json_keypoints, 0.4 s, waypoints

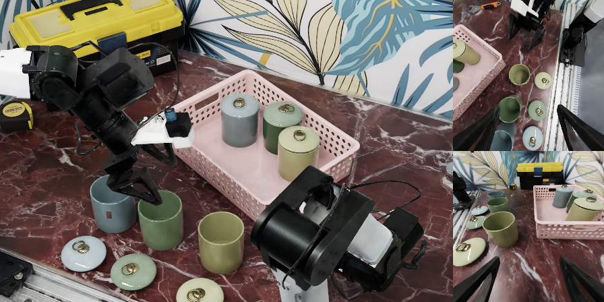R 229 -210 84, 36 87 -34, 92 -39 -2, 89. L 147 -5 214, 13 -58 -80, -97 -23 0, 89. Camera -595 -475 1060, 67 32 -67, 42 -91 -1
{"right": {"points": [185.4, -314.4, 125.0, 178.5, -189.1, 84.8, 278.9, -231.5, 83.0]}, "left": {"points": [130.7, 64.4, 310.5, 93.9, -17.7, 214.2, 199.6, 7.1, 214.0]}}

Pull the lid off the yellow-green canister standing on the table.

{"done": true}
